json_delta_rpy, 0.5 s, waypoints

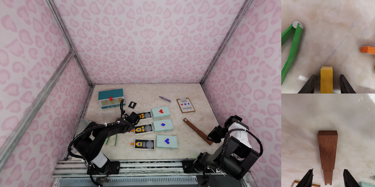R 171 -422 69, 17 12 -98, -61 79 0, 48. L 284 176 17, 46 17 -87, 34 -94 0, 40. Camera -112 66 893, 64 0 -77, -1 -100 0

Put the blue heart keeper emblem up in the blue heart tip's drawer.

{"right": {"position": {"x": 24.5, "y": 4.8, "z": 7.6}, "rotation": {"roll": -2.8, "pitch": -3.3, "yaw": 5.9}, "grip": 0.53}, "left": {"position": {"x": -0.9, "y": 0.1, "z": -0.1}, "grip": 0.00}}
